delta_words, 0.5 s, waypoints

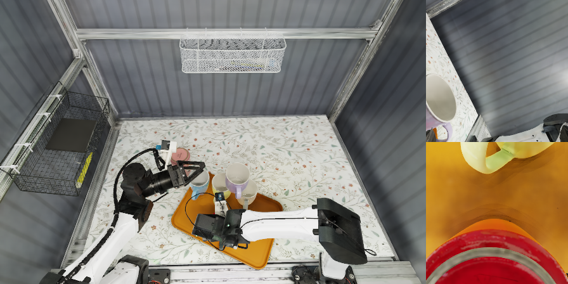R 26 820 280, -7 88 46, 99 0 15, 97. L -45 586 371, 93 -4 36, 12 -90 -42, 97. Camera 882, -1 78 63, 100 1 0

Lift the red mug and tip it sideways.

R left 2 down 3 away 1 tipnear 1 open 1 L right 0 close 1
